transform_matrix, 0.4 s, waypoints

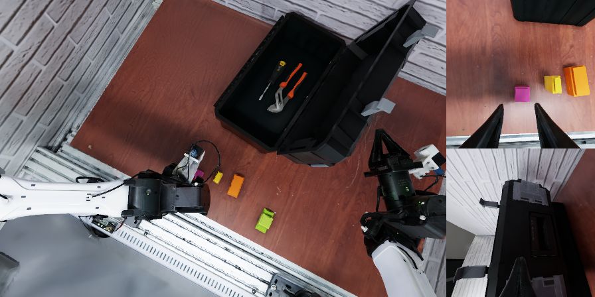R 434 -245 228, 83 56 -2, -2 0 -100, 0. L 170 125 68, 46 -1 -89, -5 -100 -2, 46. Camera 143 3 754, 20 10 -97, 44 -90 -1
right matrix: 0.556 -0.017 0.831 0.434 -0.831 -0.003 0.556 -0.245 -0.007 -1.000 -0.016 0.228; gripper: 0.000
left matrix: 0.887 -0.052 0.460 0.170 -0.054 -0.998 -0.007 0.125 0.459 -0.019 -0.888 0.068; gripper: 0.046

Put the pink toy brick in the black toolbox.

right matrix: 0.556 -0.018 0.831 0.434 -0.831 -0.004 0.556 -0.245 -0.006 -1.000 -0.017 0.228
left matrix: 0.887 -0.068 0.457 0.182 -0.065 -0.998 -0.022 0.120 0.457 -0.010 -0.889 0.021; gripper: 0.045
